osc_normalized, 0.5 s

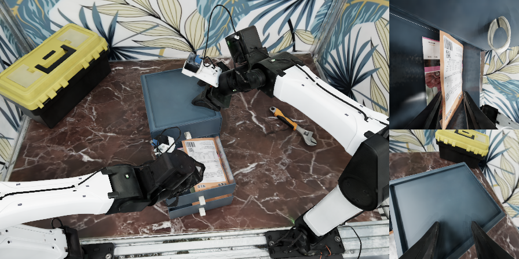R 349 -46 239, 34 66 -67, 94 -32 16, 60. L 172 -23 135, 51 -54 -67, 13 -72 68, 36. Camera -121 1 777, 55 -4 -83, -7 -100 0

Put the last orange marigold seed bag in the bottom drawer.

[-0.009, -0.002, 0.008, -0.001, 0.007, 0.003, -0.35, 0.077, 0.013, 0.118, -0.136, -0.104, 0.396, 0.74]
